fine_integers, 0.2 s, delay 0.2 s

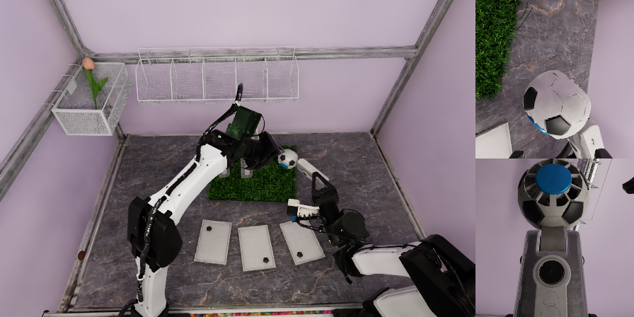R 348 -178 210, 97 18 17, -21 25 94, 46. L 406 -54 259, 35 -68 -65, 11 -65 75, 44. Camera -120 67 878, 64 -1 -77, -2 -100 -1
34761,-17783,21045,7866,12915,12039,4645,40592,-5381,25942,22755,3163,3498,4416

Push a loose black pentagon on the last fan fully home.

34435,-16865,20230,9386,12726,13547,141,38437,-4261,26647,23601,3638,4043,540
